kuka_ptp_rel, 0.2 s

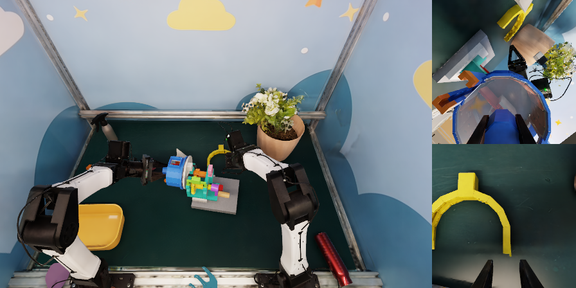R joints 22 115 81 -27 10 18, 464 -157 59, 50 1 -87, 2 -100 0, 32. L joints -5 98 57 -9 62 -84, 364 125 149, 21 -90 -37, 70 -12 71, 30. Camera -117 -63 898, 63 0 -77, 0 -100 0

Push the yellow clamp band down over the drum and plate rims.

R: GRIP(30.9)
L: PTP_REL {A1 -0.08, A2 -0.14, A3 -0.07, A4 -0.01, A5 -0.08, A6 -0.06}
L: GRIP(0.0)
